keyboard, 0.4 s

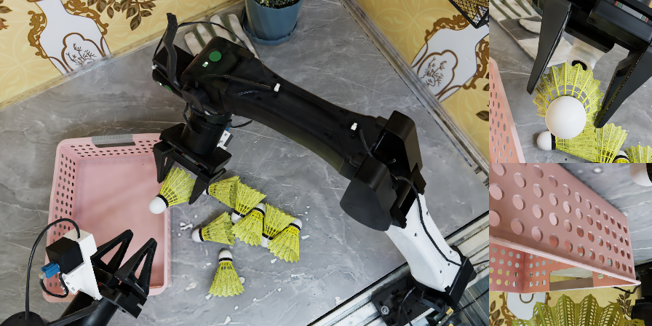R -108 597 165, -42 69 -59, 82 2 -57, 62. L -159 564 67, 43 25 87, 87 -38 -32, 46. Camera 745, 0 95 33, 100 0 0

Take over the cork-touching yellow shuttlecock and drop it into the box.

R> x5 L> d15 f11 w31
